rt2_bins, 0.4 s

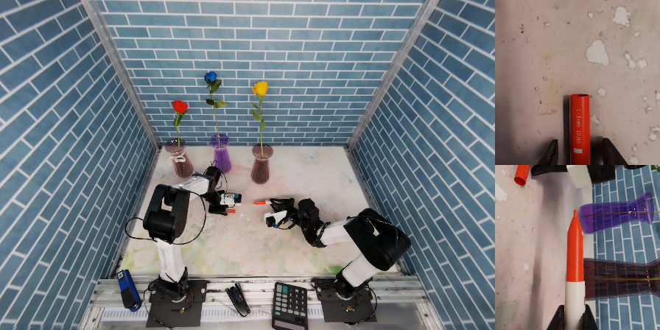R 321 -63 96, 68 67 -28, 38 1 93, 14. L 325 151 15, -4 -39 -92, -100 6 2, 35. Camera -125 65 888, 64 -2 -77, -1 -100 1

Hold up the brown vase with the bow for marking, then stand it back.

0 128 128 128 128 128 128 255 140 139 143 128 119 142 158
